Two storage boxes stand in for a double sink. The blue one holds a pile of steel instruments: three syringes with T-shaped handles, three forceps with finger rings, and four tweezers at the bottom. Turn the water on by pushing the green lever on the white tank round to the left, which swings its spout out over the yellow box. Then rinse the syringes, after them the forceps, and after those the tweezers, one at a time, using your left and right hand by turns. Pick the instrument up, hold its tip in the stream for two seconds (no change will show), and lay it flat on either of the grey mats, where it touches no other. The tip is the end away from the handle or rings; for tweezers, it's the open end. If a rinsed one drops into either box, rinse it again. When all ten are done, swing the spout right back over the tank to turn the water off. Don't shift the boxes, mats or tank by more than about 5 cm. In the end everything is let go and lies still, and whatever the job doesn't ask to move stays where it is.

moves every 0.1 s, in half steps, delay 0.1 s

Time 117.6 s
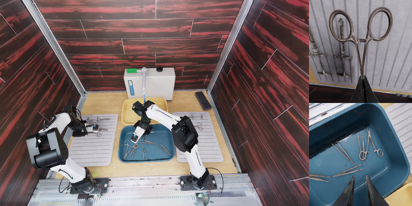C551 R474696342473592471412489546024 L385705352506599508503508400005

R438512483489482506500 L482548464481512503496
R449510483487484505500 L494536469487508501496
R458510480488486503500 L499526471490506498496
R462510482488488503500 L505522472491504496496
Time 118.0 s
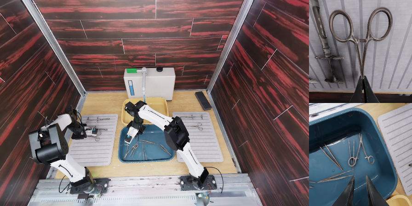C551 R464697342472591468409486539024 L381712351502600503499503400005

R469512480488490502500 L507520473492504494496
R473512482488490502500 L508520471492502494496
R479512483490492502500 L511518470490502493496
R485510483490494502500 L511520470490502493496
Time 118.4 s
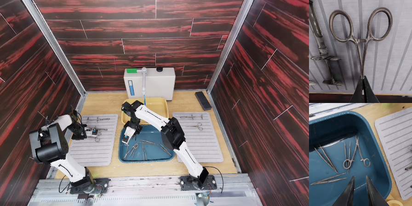C551 R460698342473590467408485536024 L380713351501600503498503400005

R490510483491494501500 L512522472490502493496
R492510484491496501500 L512526471490502493496
R492510484491496501500 L512526471490502493496
R491510485491496501500 L512520471490502493496
